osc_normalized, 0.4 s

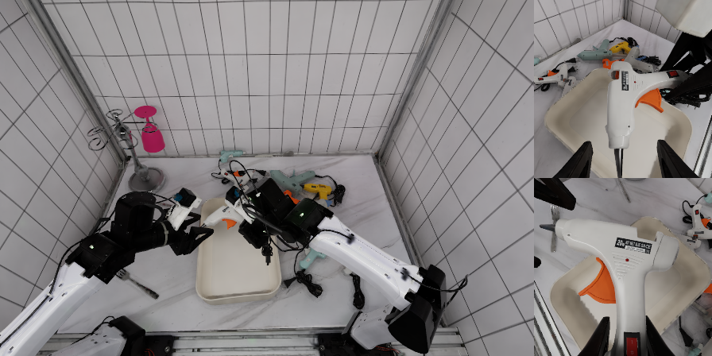R 243 -7 247, 37 53 -76, 81 -58 -1, 29. L 237 105 269, 51 -68 -53, -77 -63 7, 60. Camera -134 -61 891, 65 0 -76, -1 -100 -1

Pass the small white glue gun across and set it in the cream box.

[-0.001, -0.001, 0.006, 0.004, -0.003, 0.000, 1.00, 0.057, -0.087, -0.054, 0.019, 0.019, -0.006, -0.29]
